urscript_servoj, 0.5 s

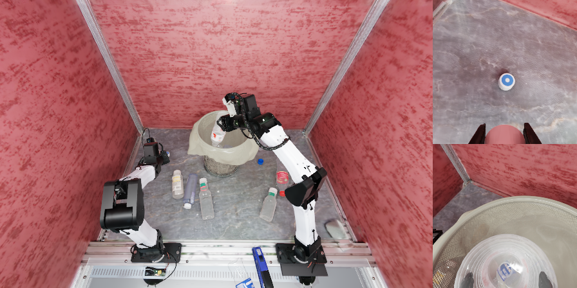R joints 33 120 135 -49 -7 6, 472 24 340, 63 53 -56, 56 -82 -14, 51. L joints 6 94 50 4 -2 -15, 438 354 110, 75 11 -65, 29 -94 18, 30. Camera -117 63 882, 64 -1 -77, 0 -100 1
servoj([0.5763, 2.1006, 2.3564, -0.8498, -0.1160, 0.1069]) # right
rq_move(110) # right
servoj([0.1087, 1.6338, 0.8732, 0.0653, -0.0311, -0.2639]) # left
rq_move(169) # left

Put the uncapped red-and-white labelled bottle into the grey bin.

servoj([0.5795, 2.2563, 2.4004, -0.9832, -0.1442, 0.1410]) # right
rq_move(225) # right
servoj([0.1701, 1.8999, 0.7291, 0.6717, 0.0019, -0.0051]) # left
rq_move(255) # left
